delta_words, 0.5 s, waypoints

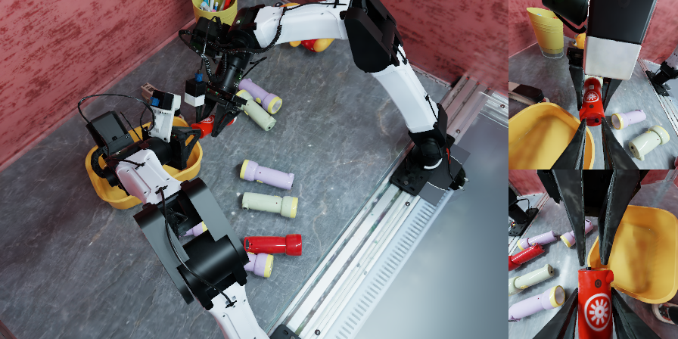R -100 754 554, -39 61 -69, -82 11 56, 37. L -129 723 516, 56 41 72, 83 -25 -49, 17. Camera 862, 0 86 51, 100 0 0

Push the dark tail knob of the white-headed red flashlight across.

R tipaway 0 close 37 L right 9 down 6 away 9 tipnear 1 cw 1 close 1
